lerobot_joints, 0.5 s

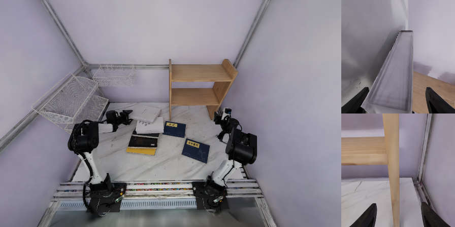R joints -28 110 46 59 -27 -1, 476 -458 149, 100 0 -8, 0 -100 -1, 60. L joints 7 121 64 28 34 -79, 528 268 63, 78 -48 -40, 40 -11 91, 75. Camera -56 -61 795, 63 -1 -77, -1 -100 1
{"right_j1.pos": -28.0, "right_j2.pos": 109.7, "right_j3.pos": 46.3, "right_j4.pos": 59.1, "right_j5.pos": -27.4, "right_j6.pos": -0.7, "right_grip.pos": 65, "left_j1.pos": 7.1, "left_j2.pos": 120.9, "left_j3.pos": 63.6, "left_j4.pos": 27.8, "left_j5.pos": 34.2, "left_j6.pos": -79.2, "left_grip.pos": 81}

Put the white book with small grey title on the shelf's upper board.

{"right_j1.pos": -32.2, "right_j2.pos": 90.0, "right_j3.pos": 40.0, "right_j4.pos": 39.3, "right_j5.pos": -36.7, "right_j6.pos": 7.7, "right_grip.pos": 87, "left_j1.pos": 7.0, "left_j2.pos": 119.0, "left_j3.pos": 64.0, "left_j4.pos": 23.2, "left_j5.pos": 34.3, "left_j6.pos": -79.7, "left_grip.pos": 0}
